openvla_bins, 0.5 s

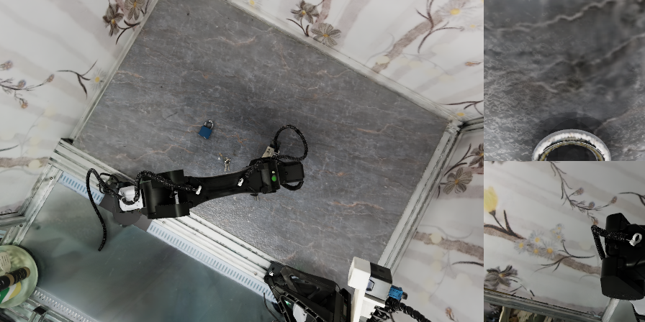R 65 180 392, -75 -63 19, 38 -18 91, 44. L 65 50 897, 1 6 100, 92 38 -3, 31. Camera 920, 1 -5 -100

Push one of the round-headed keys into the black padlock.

128 128 128 128 128 128 119 130 126 126 128 128 128 51
